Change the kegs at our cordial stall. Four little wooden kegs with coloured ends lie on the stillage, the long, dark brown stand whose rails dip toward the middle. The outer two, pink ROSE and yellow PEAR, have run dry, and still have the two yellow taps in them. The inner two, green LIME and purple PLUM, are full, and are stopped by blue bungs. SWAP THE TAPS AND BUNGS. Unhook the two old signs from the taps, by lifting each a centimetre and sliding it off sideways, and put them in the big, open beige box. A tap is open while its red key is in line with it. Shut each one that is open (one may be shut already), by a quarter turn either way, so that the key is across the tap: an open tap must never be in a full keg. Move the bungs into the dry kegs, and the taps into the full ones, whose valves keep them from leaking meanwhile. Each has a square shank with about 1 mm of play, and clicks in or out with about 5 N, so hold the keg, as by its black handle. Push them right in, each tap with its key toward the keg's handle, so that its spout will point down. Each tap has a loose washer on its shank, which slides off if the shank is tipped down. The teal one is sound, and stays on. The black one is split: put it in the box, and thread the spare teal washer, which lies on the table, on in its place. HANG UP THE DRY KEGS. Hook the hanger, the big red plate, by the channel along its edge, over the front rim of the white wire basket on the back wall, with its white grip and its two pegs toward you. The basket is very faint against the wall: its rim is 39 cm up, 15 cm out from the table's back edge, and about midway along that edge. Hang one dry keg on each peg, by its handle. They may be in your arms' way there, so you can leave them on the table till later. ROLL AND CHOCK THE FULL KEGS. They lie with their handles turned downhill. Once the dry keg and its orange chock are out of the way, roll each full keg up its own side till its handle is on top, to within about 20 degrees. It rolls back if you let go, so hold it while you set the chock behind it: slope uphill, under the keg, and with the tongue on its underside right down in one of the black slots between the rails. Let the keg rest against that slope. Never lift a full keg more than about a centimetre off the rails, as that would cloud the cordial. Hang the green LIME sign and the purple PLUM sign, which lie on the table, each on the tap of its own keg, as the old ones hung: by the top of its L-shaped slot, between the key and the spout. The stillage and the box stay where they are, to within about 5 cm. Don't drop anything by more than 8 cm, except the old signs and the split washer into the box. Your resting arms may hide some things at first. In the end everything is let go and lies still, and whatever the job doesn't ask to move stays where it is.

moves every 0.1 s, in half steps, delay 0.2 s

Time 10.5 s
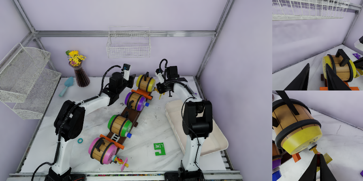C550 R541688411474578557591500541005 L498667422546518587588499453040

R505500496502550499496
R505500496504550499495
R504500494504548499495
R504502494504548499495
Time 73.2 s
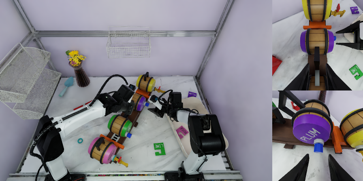C550 R524697380427549548544479587045 L494679369528581552589500453041

R485502511499506498500 L504516513
R485502513499506498500 L504516513
R487500511 L504510513
R490500509 L503506510
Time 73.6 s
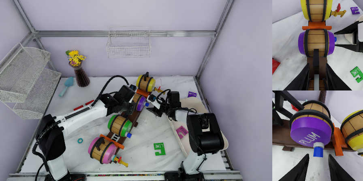C550 R522697381427549548544479587045 L495681370528580553589500454041

R496500506 L500502506
R497500505 L499498504
R497502505 L497498505
R497500503 L497500505
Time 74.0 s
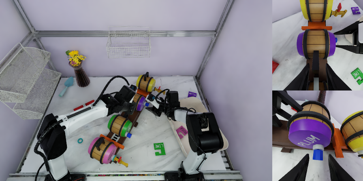C550 R522697382428549549545479587045 L496682371528580553589500454041

hold
hold
hold
hold
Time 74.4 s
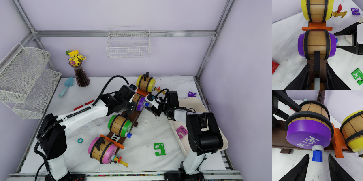C550 R521697382429550550546479586045 L496682372528580553589499454041

R500500500500500500460 L499500498501500502460
R498500501500500500460 L499500498501498502460
R500500500500500500476 L500498500500498500483
R500500500500500500479 L500498500501500502487
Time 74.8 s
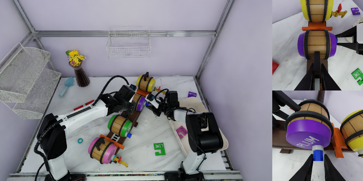C550 R521697382429550550546479586022 L495682372528580553589499454014

R500500500500500500479 L500500500501500502487
R500500500500500500479 L499498498501500502487
L500498500
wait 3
R508508499497502499490 L478500511504492507490
R514514498495506497490 L458502520506484513490
R522522497490508495490 L438504529508478518490
R528530495487510494490 L423504534510472524490
R531534492487512492490 L413504537511470528490
R532536489485512492490 L404504540512466530490
R532536489485510492490 L406504539512466530490
R534536487485510492490 L406504539512466530490
R532528488488508496490 L428502532510474524490
R529520486491506497490 L445502524508480518490
R527520487492506496490 L447502524508482518490
R527516487494504496490 L458502518507486515490
R525512487495504497490 L468502512506488511490
R523510486497502499490 L474502511505492509490
R523508486 L480500509504494507490
R521506487 L485500505502496506490
R519504487497500499490 L490500503
R518502486500500500490 L496500499501498504490
R517500486 L499498498501500502490
R517500486 L500498500500500500490
R517500486
R517500486
R517500486
R513500487
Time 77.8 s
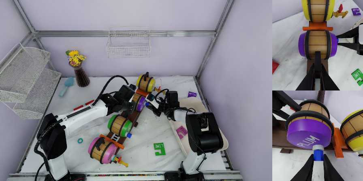C550 R522697382429549550546479586021 L495682372528580553589499454014

R506500492
R499500496
R495500497
R495500497
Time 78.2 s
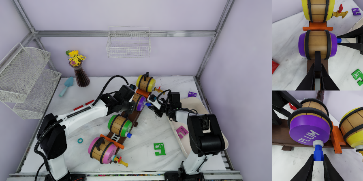C550 R524697381429550550546479586021 L495682372528580553589499454014

R496498499
R496500499
R496498499
R496498499
R503498497 L484502508504494505490
R509500495 L469502514505490509490
R508498493 L469502514505490509490
R514500491 L473502513505490509490
R519500487 L474502511505490509490
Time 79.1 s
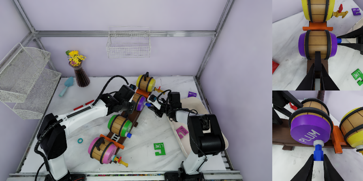C550 R524697380429550550546479586021 L495682372528580553589499454014

R525500486 L482502508504494507490
R525500486 L489500504504496505490
R521500487 L492500502503498503490
R517502486 L494500502
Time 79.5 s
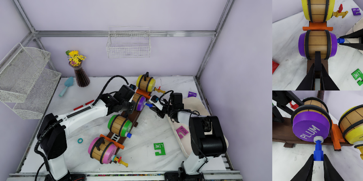C550 R527697379429550550547479586021 L495682372528580553589499454014

R515502487 L496500501501498502490
R517502488 L498500501501500502490
R517502488 L500500500
R512502492
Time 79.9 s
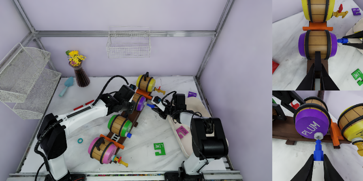C550 R530697377429549550546479586021 L495682372528580553589499454014

R506504494
R503502495
R503502497
R503502497
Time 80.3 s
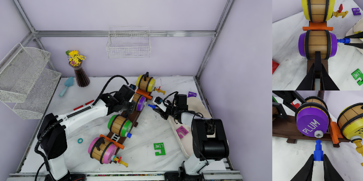C550 R531697376429549550546479586021 L495682372528580553589499454014

R503502497
hold
hold
hold
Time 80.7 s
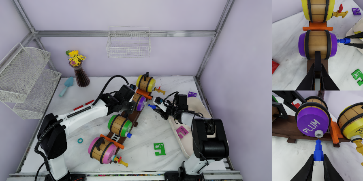C550 R532697376429549550546479586021 L495682372528580553589499455014

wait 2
R494488481494506502490
R487474460488512502490
R471484442480522504490
R459504438474530504490
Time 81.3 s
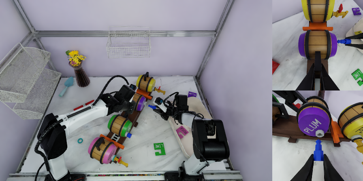C550 R532696374429549550547480586021 L495682372527580553589500455014

R463526451472530503490
R474548466473532502490
R483556480479534501490
R481562479484534501490
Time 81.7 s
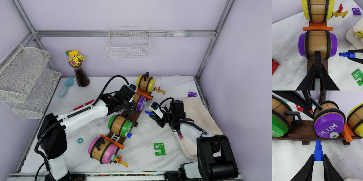C550 R525697362432554550554492584021 L495682372527580553589500455014

R483556487490530501490
R489542504496528501490
R494534515501524502490
R494530515501520502490
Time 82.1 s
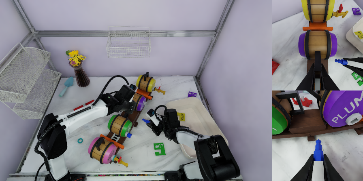C550 R521707354437560549561500579021 L495682372527580553589500455014

R495518516503516501490
R495512518504512501490
R495512518506510500490
R498516513504510501490
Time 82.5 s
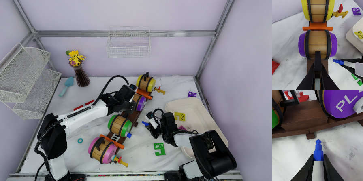C550 R520712354440561552566502575021 L495682372527580553589500455014

R497514511504508499490
R498510513504506501490
R497510516506506500490
R498516513504506499490
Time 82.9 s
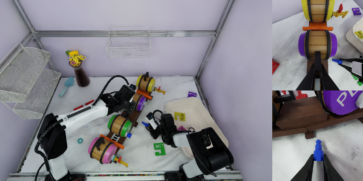C550 R520715354441561552567502574021 L495682372527580553589500455014

R499516511504506499490
R498508513504506499490
R497504511504504501490
R497502511504504501490
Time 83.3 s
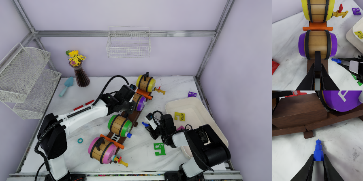C550 R520717354441561553568502573021 L495682372527580553589500455014

R497502511
R499504509
R499502509
R498502507
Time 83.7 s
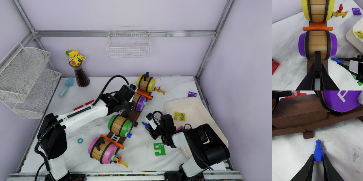C550 R520717355441560554568502573021 L495682372527580553589500455014

R498500507
R499500504
hold
hold
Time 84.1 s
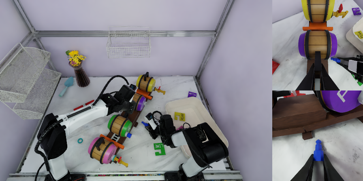C550 R520717355441560555569501572021 L495682372527580553589500455014

hold
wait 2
R500500500499500498523
R500500500500500500523
R500500500500500500520
